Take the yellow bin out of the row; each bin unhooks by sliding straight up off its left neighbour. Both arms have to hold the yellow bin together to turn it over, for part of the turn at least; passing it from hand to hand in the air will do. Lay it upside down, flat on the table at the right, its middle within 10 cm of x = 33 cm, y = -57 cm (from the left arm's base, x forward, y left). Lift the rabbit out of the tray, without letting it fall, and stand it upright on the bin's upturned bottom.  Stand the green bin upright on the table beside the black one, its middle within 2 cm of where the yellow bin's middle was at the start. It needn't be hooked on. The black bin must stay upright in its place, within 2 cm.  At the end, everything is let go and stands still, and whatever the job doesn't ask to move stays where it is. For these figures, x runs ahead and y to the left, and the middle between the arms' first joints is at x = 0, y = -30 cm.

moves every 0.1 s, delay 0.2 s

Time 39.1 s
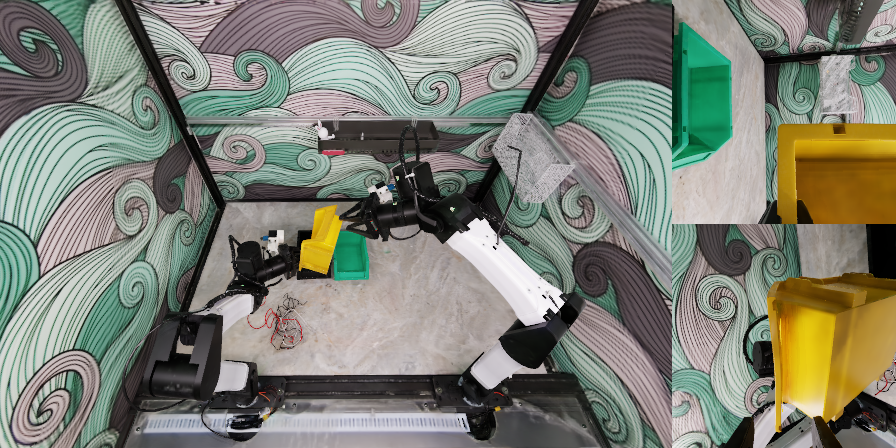C550 R505625359415548522546588487034 L483670369584513553517401499009

R478512509
R482510508
R485508509
R486508509
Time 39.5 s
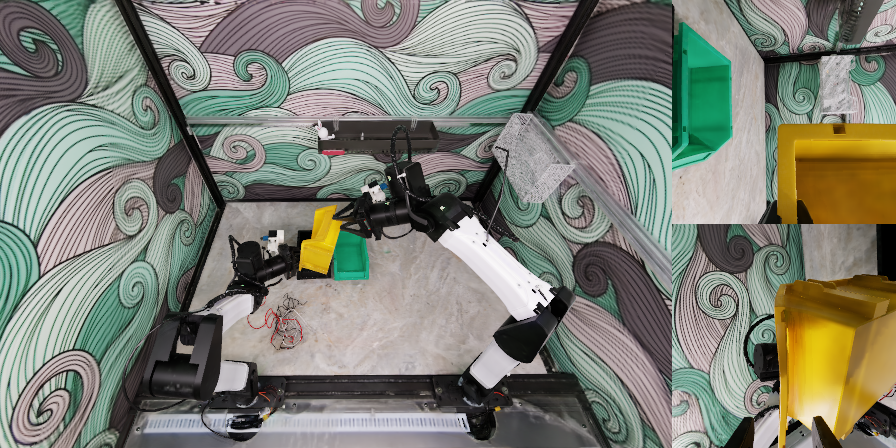C550 R501626360414547520546588488034 L483670369584513553517401499009

R486509509
R487509509
R487509509
R487510509
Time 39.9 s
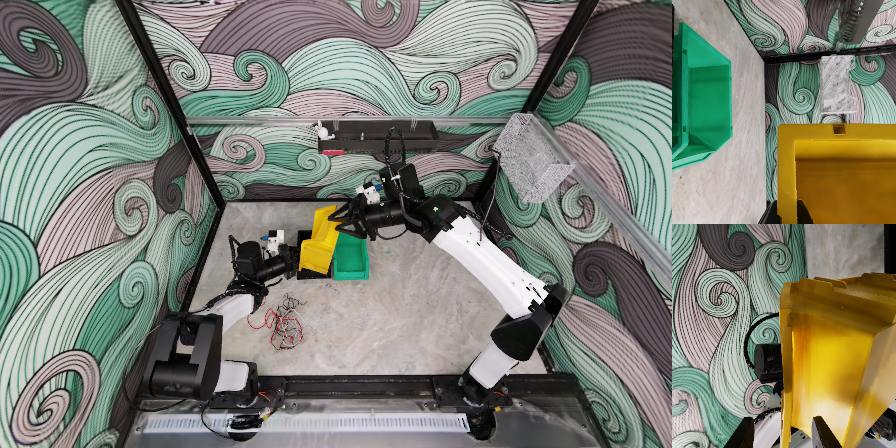C550 R498627360414546520545589489034 L483670369584513553517401499009

R488509509
R490508508
R492506508
R493506508
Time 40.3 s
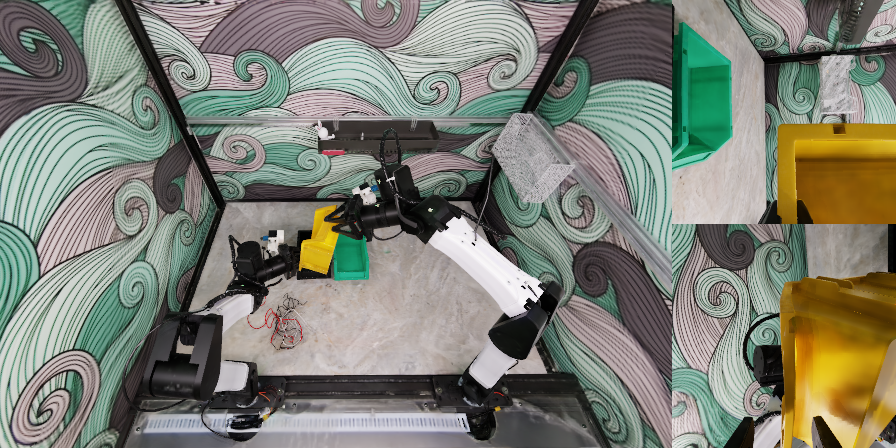C550 R496628360414546519545589489034 L483670369584513553517401499009

R494506508
R494506508499501500466
R495505506499501500466
R497503504499500500488
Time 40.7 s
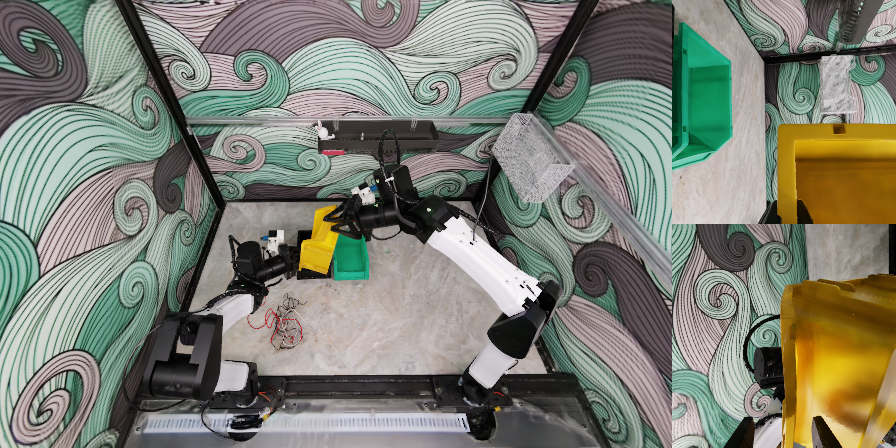C550 R495629361414546520545589489023 L483670369584513553517401499009

R498501502
R498501502
R498501502
R498501502
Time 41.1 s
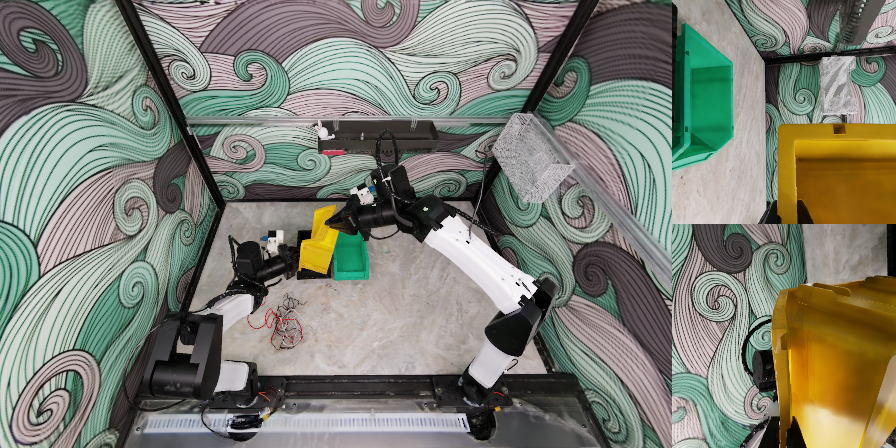C550 R495630362414547520545588487004 L483670369583514553516401500009

R499501502
hold
hold
hold
